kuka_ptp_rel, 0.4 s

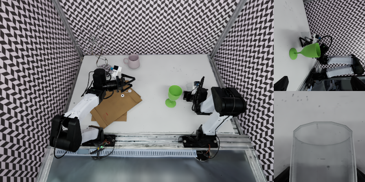R joints -3 98 15 51 -2 0, 349 -316 14, 84 -2 -54, -2 -100 0, 86. L joints -11 65 37 10 59 -57, 274 103 240, 29 -94 -16, -21 -23 95, 93. Camera -197 48 895, 53 3 -85, 2 -100 -2

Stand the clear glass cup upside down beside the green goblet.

R: PTP_REL {A1 0.09, A2 0.99, A3 -0.16, A4 0.14, A5 0.10, A6 0.13}
R: GRIP(85.3)
L: GRIP(93.6)
